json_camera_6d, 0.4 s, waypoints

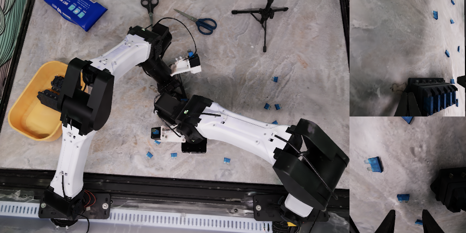R 56 70 826, 6 29 96, 4 -96 29, 35. L 25 -65 889, 61 60 52, 11 59 -80, 0. Camera 845, -3 -31 -95
{"right": {"position": [0.056, 0.070, 0.826], "rotation": [-0.997, -0.022, 0.073, 0.042, -0.957, 0.286], "gripper": 0.035}, "left": {"position": [0.025, -0.065, 0.889], "rotation": [0.784, -0.547, -0.294, 0.109, 0.587, -0.802], "gripper": 0.000}}

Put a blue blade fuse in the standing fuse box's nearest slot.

{"right": {"position": [0.051, 0.077, 0.832], "rotation": [-0.999, -0.010, 0.046, 0.024, -0.948, 0.316], "gripper": 0.035}, "left": {"position": [0.014, -0.060, 0.909], "rotation": [0.816, -0.520, -0.252, 0.142, 0.603, -0.785], "gripper": 0.000}}
